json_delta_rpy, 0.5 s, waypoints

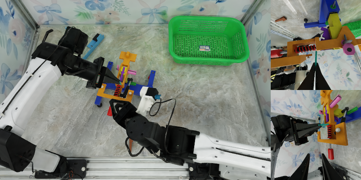R 188 68 276, 68 63 -36, -13 -38 -91, 31. L 282 73 255, -7 -80 -60, 95 -23 19, 3. Camera -2 0 844, 39 1 -92, 0 -100 -1

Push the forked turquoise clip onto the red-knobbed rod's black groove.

{"right": {"grip": 0.34}, "left": {"position": {"x": -0.9, "y": 0.3, "z": -8.2}, "rotation": {"roll": -0.6, "pitch": -0.3, "yaw": 0.2}, "grip": 0.00}}
